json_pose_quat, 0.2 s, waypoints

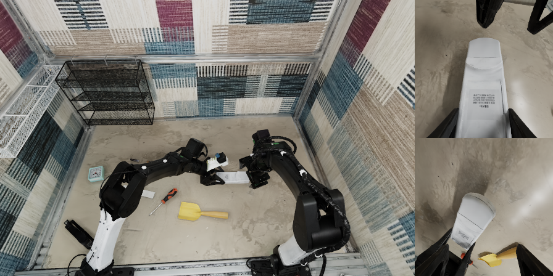R 316 -225 110, 18 25 -95, -89 -37 -26, 77. L 349 -126 56, -10 -82 -57, -99 3 13, 54. Camera -113 -54 891, 63 -2 -78, -5 -100 -1
{"right": {"position": [0.316, -0.225, 0.110], "rotation": [0.156, -0.826, 0.541, -0.005], "gripper": 0.077}, "left": {"position": [0.349, -0.126, 0.056], "rotation": [0.372, 0.638, -0.614, 0.279], "gripper": 0.054}}

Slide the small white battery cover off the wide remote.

{"right": {"position": [0.316, -0.233, 0.096], "rotation": [0.091, -0.775, 0.625, 0.012]}, "left": {"position": [0.353, -0.128, 0.033], "rotation": [0.349, 0.612, -0.641, 0.304], "gripper": 0.015}}
